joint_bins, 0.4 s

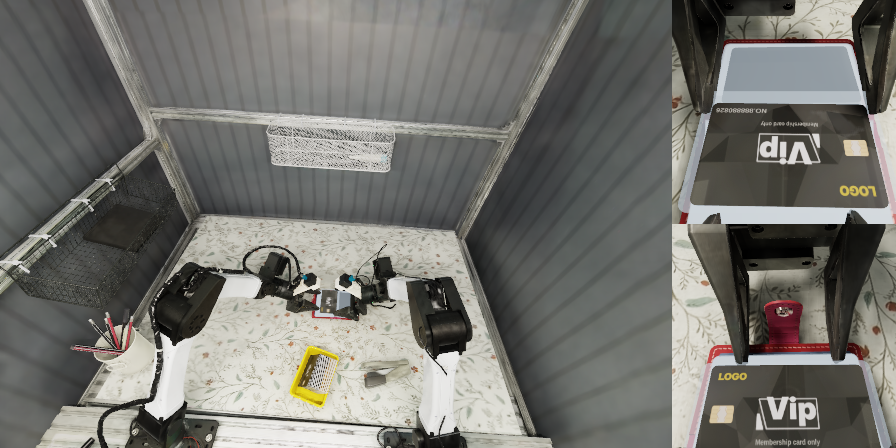R joints 12 121 67 -14 -59 -65, 371 -78 31, 1 88 -47, 100 -1 0, 84. L joints -24 124 70 1 52 47, 374 -3 21, 2 -86 -50, -100 -1 -1, 55. Camera -78 -69 843, 70 1 -71, 5 -100 3

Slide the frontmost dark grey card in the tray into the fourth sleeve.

130 129 130 128 131 129 218 131 126 127 124 130 133 195
